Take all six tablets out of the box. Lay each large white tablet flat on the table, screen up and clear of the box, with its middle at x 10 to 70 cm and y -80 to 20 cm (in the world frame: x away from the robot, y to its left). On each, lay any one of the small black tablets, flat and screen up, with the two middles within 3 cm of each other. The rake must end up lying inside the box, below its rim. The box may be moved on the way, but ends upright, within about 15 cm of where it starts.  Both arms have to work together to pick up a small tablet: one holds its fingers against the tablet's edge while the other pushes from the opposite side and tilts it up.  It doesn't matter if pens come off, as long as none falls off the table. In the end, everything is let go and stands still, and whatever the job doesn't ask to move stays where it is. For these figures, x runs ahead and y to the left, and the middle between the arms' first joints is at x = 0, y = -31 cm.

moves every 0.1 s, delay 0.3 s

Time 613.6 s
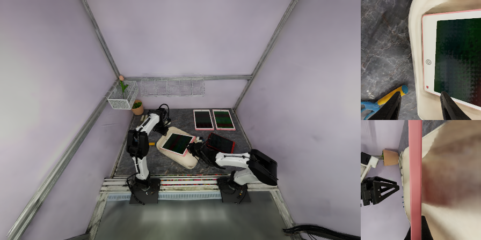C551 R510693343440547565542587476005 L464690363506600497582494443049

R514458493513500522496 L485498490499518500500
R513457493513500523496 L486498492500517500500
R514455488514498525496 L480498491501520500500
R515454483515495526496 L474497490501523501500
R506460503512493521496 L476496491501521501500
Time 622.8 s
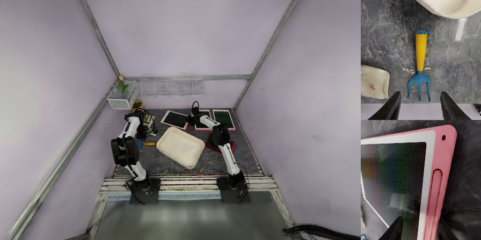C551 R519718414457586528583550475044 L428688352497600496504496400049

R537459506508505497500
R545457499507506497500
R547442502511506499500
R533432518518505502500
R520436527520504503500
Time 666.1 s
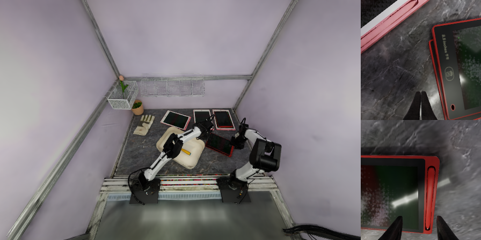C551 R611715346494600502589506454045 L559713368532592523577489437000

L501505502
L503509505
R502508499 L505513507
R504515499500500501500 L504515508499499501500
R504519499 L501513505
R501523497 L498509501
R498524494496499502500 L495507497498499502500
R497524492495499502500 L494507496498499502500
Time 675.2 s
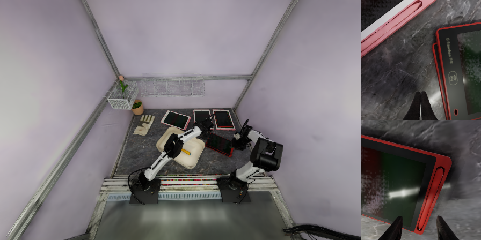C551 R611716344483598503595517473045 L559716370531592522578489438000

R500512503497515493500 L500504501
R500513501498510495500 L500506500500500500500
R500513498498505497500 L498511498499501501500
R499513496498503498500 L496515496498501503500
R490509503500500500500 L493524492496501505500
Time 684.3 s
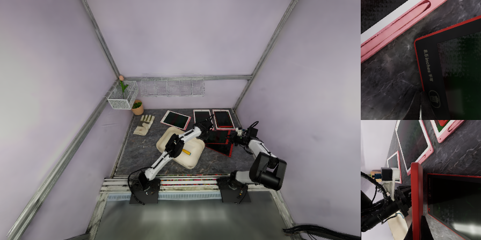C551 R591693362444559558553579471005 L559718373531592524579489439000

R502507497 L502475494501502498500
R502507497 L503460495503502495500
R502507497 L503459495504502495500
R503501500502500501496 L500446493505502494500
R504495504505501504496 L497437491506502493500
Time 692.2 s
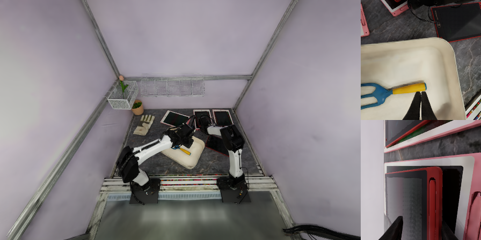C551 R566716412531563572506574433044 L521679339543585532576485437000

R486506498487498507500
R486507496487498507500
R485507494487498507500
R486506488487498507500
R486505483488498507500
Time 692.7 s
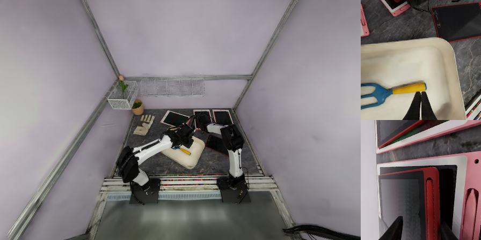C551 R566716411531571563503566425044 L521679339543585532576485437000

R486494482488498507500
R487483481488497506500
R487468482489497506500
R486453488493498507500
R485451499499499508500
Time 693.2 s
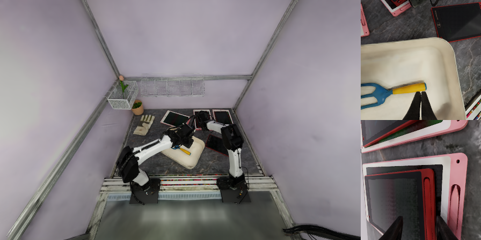C551 R567718405532580551503553415044 L521679339543585532576485437000

R491446502505492509500
R499445500509485510500
R507448495509479511500
R510450498510476511500
R507455503511474511500
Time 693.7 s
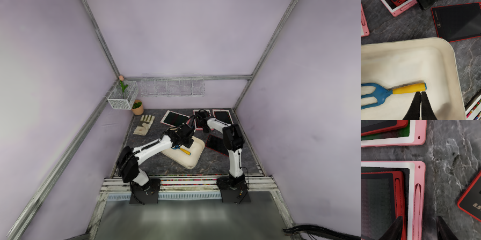C551 R570715389529591530510528405044 L521679339543585532576485437000

R504460505511472511500
R503462506512471511500
R504461507513470511500
R506461507513470510500 L509500505500500501500
R507461507514469509500 L518501511499501502500
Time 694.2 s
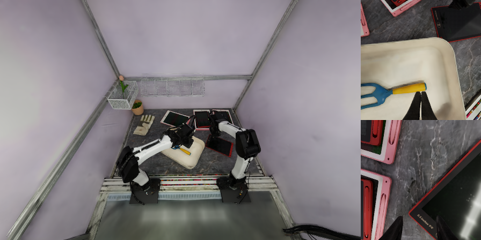C551 R581713375517596522531516406044 L521679339543585532576485437000

R506464508514471508500 L530501519498501502500
R504466508514473507500 L538504523498502503500
R503467512514476506500 L537506521497502504500
R504469512514477506500 L537508519496502504500
R507470512515477505500 L536509519496502505500
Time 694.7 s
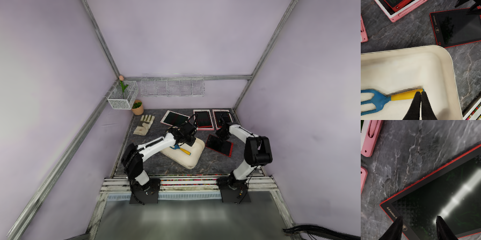C551 R589711363500599515557512419044 L529678345542585531576486436000

R507471511515479504500 L534510518496502505500
R508472511515478504500 L534515518495502506500
R510473512515478504500 L533519517494502507500
R511475512515479503500 L531521515494502507500
R513478510515478503500 L524534510493502508500
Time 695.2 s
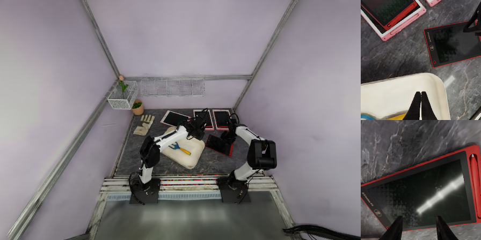C551 R594710355493599508571511431044 L543679354541586529575486435000

R514480509515477502500 L517544504491502510500
R513481511515479502500 L512547501491502510500
R514484512515479501500 L509551500492501509500
R515487512515479500500 L506551498494501507500
R516491512515480500500 L506548498495501506500
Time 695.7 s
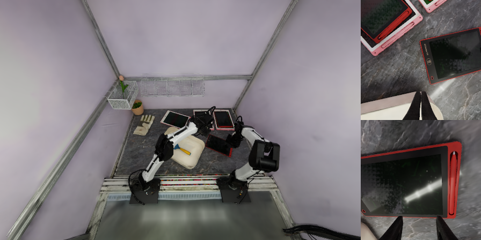C551 R601711344485599498585512449044 L555689362535590524575488435000

R513490518516485499500 L506538499497501504500
R510495522516487499500 L508537500497501503500
R509499525517489499500 L509534501
R510502526516491498500 L510533502
R511502529517493498500 L509531501
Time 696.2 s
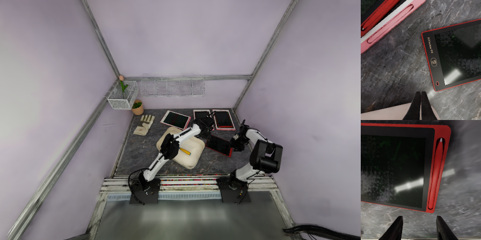C551 R605712337481598492592515464044 L555701363530593520576489436000

R511500534518494497500 L509527501
R511499535519495497500 L508523501
R511498536519496496500 L508523501
R512498535518497496500 L507524500
R512498536518497496500 L507524500
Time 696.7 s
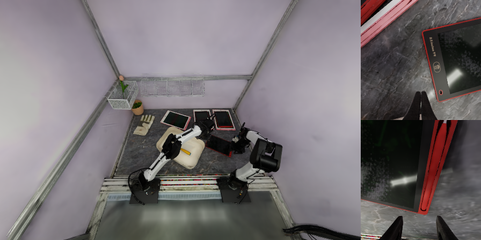C551 R606717333479597488594516471044 L557706364530593520576489436000

R512497536518497496500 L507522500
R511495536518498496500 L506518499
R510493537518499496500 L506515499
R510492537518499496500 L505513499
R510492537518499496500 L505513499
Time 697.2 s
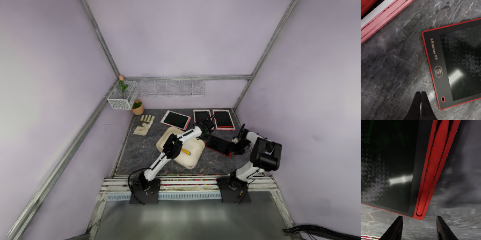C551 R606719333479597488595517474044 L558710364530593519576489436000

R510491537518500496500 L505513499
R510491537518500496500 L505513498
R509491535517500496500 L504512498
R508491531515500496500 L503507498
R508491527513500496500 L502501500
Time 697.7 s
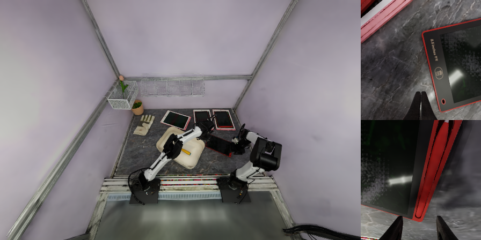C551 R607719335479597491595518475044 L558712364529594519576489435000

R506492520510500497500 L501497502
R504496512506500498500 L501497502
R501499505
hold
hold
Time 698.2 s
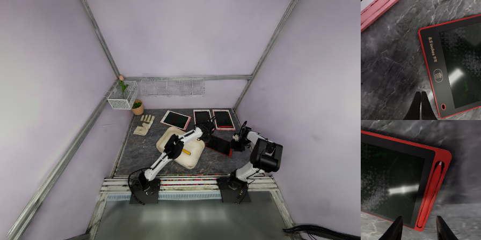C551 R609717342482598503596518477044 L559713364530594518575489435000

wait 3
L501505501
L503509503
R501507499 L506513504
R501514500499499500500 L506517504
R501517500 L503515502
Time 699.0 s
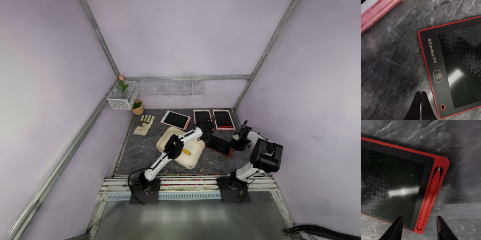C551 R609717343482598504596518477044 L560714364530593519575489435000

R499520498 L501511500
R498520494497499501500 L500507499
R498518492496499501500 L500506499500500501500
R498515492496500501500 L497511497498500502500
R497514492496499501500 L494516495497500504500
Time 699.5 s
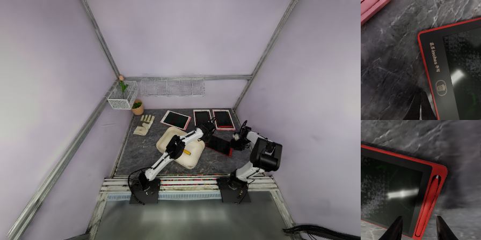C551 R610720344483598505596518477044 L561718365530594519575489435000

R489511495497499503500 L492522492496501506500
R482510499498498505500 L490529488494501507500
R480509500498499505500 L488536485493501508500
R480509501498499504500 L486542482491501510500
R484509499498500504500 L488542481491502509500
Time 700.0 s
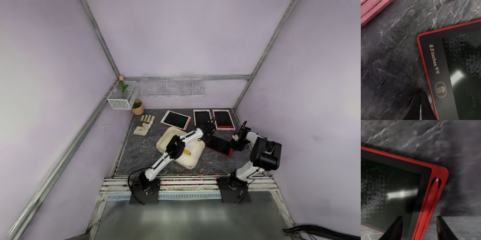C551 R609721345483598506596518478044 L561718365530594519575489435000

R487509498498500504500 L490541480491502508500
R489509497498500505500 L492540479491503507500
R489508497498500505500 L494540478491503507500
R488508498498500505500 L497539476491503506500
R488508498498499505500 L498539475491504505500
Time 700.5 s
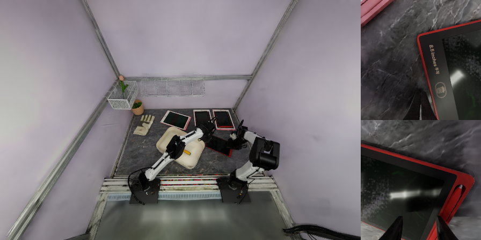C551 R604720347479597508595522479044 L561718365530594518575489435000

R489507499498499504500 L498539475491504505500
R491507499499499504500 L497539476491504506500
R493505499499499503500 L495539476491503507500
R495503499 L494539476491503507500
R495501498 L494539476491503507500
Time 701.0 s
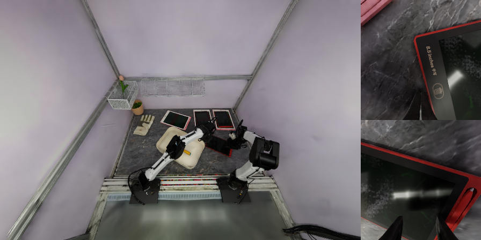C551 R602720348476597509595525480044 L563718365531593518575488435000

R496499498 L494539476491503507500
R497497498 L494539476491503507500
R498495498498500500500 L494539476491503507500
R498493497 L493539476491503507500
R498491497 L493539477491503507500
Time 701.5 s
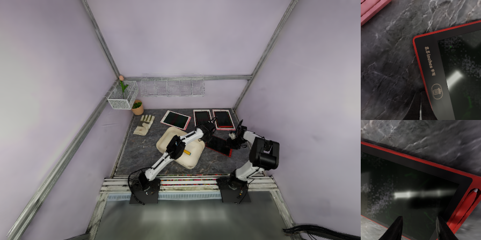C551 R602719348475596509594526480044 L563718365531593518575488435000

R498493497 L493539476491503507500
R498495498 L493539477491503508500
R498498497 L493539477491503508500
R498499497 L493539477491503508500
R498499498 L492539477491503508500
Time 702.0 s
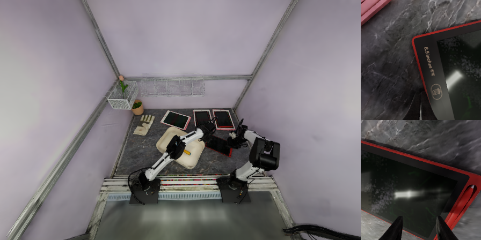C551 R602717348475596508594526480044 L563718365532593518574487434000

R498499498 L491539477491503508500
L491539477491503508500
L491539477491503508500
L491539477491503508500
L491539477491503508500
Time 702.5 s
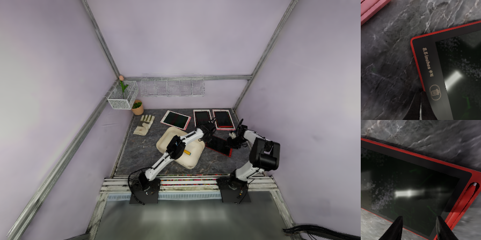C551 R601717348475596507594526480044 L563718365532593518574487434000

L491539477491503508500
R504492499500500499500 L488529487494501508500
R508484497499501497500 L485518496497499507500
R514491492498501496500 L487510497498499506500
R518502487496502495500 L489504498498499505500
R518512483494502496500 L491499498498499504500
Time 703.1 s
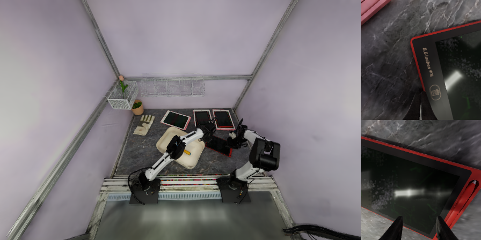C551 R601715348476597507595525480044 L563718365532593518574487434000

R517516483494501497500 L492495499499499503500
R513517483494500498500 L494492501
R509517485495499499500 L494494501
R505515488495499499500 L493492500
R503513491496499500500 L491495498
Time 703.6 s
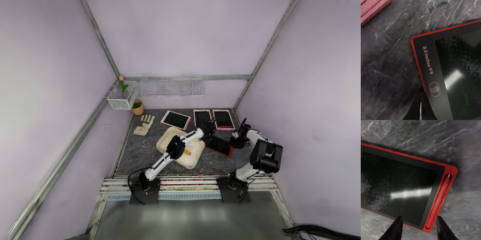C551 R608714346482598507595519477044 L563717365531593517574488434000

R502512492497500501500 L488496496
R501512493497500501500 L487494495
R501512493497500501500 L488486496
R501510494 L492480499
R501506497 L494480501
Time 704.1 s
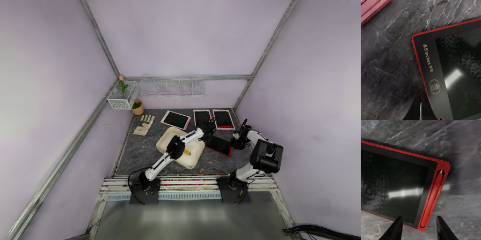C551 R609715344483598505596517477044 L561718363529594516575488435000

R501503499 L496480502503499498500
L496480502503499498500
L497480503503499498500
L498481504503499498500
L499488503
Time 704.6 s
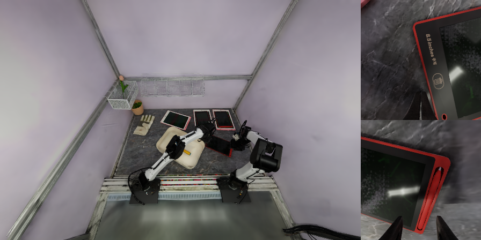C551 R609717343483598503596517477044 L560718362528595515575488435000

L498496501
L498503500
L498505500
L500503500
hold
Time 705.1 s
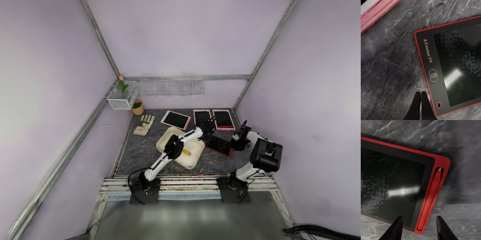C551 R609717343483598503596517477044 L560713363530594518575489435000

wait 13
L501506502
L503511504
R501506500 L505515506
R502513500 L507520507
R502515501 L505520506
R502513503 L503517504
R503508505 L501513503
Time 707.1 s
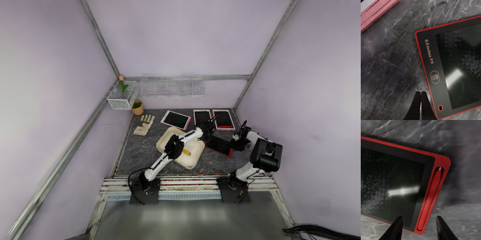C551 R609719342482598502596518476044 L561714364530594518575489435000

R502505505 L501512502499500501500
R502504504502499499500 L498516500498500503500
R502505502 L495521498497500504500
R494504506502499502500 L492527494495500506500
R486503510504498504500 L491531491494501507500
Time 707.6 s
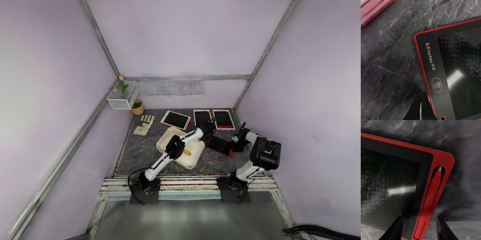C551 R609722341482598500595518476044 L562717364530593518575489435000

R483503512503498504500 L489536488493501508500
R482503513504498504500 L487542485491501509500
R480502514504498505500 L489542484491502508500
R481501513505498506500 L491541484491502508500
R482501512505498506500 L492540483491502507500
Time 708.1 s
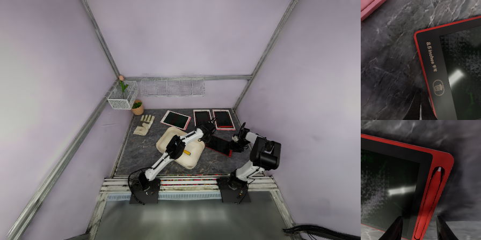C551 R608722342482598500595517475044 L561718364530594518575489435000

R482500512505498507500 L493540483491502507500
R481500513505498507500 L495539482491503506500
R481499513505498508500 L497539481491503505500
R481499514506497508500 L497539481491503505500
R480498515507497508500 L497539481491503505500
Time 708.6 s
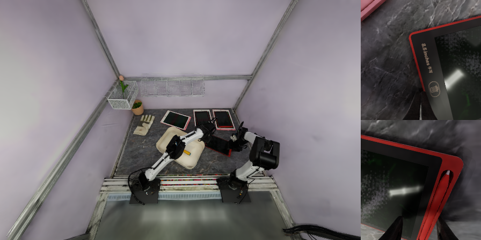C551 R606722343481598502595518475044 L561718364530594518575489435000

R480495515507497508500 L497539481491503505500
R480493516507497508500 L497539481491503505500
R480491516507496508500 L497539481491503505500
R481489516508496508500 L497539481491503505500
R482487517508496507500 L497539481491503505500
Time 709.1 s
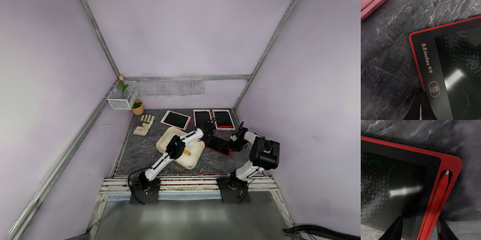C551 R606722343481598502595518475044 L561718364530594518575489435000

R483485517508496507500 L497539481491503505500
R483482517508496507500 L497539481491503505500
R483479517508496507500 L497539481491503505500
R483479517508496507500 L497539481491503505500
R483481517508496507500 L497539481491503505500
R483482517508496507500 L497539481491503505500
R483483517509496507500 L497539481491503505500
R483484517509496506500 L497539481491503505500
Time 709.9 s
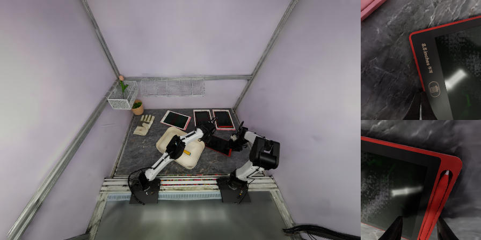C551 R606721343481598501595519474045 L561718364530594518575489435000

R483484517509496506500 L497539481491503505500
R483485516509497507500 L497539481491504505500
R484487515508497507500 L498539480491504505500
R485487515508497507500 L498539479491504505500
R485488514507498507500 L499539479491504505500
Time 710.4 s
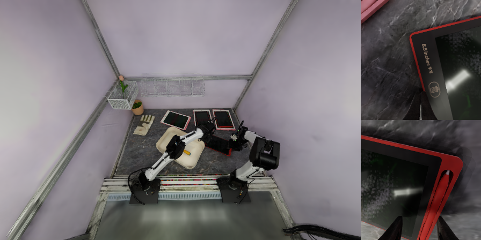C551 R606720344481598501595518475045 L561718365530594518576489435000

R486490513507498507500 L499539478491504505500
R486491512506498507500 L499539478491504505500
R486492511506498507500 L500539477491504505500
R486493511506498507500 L500539477491505505500
R486493510506498507500 L500539477491505505500
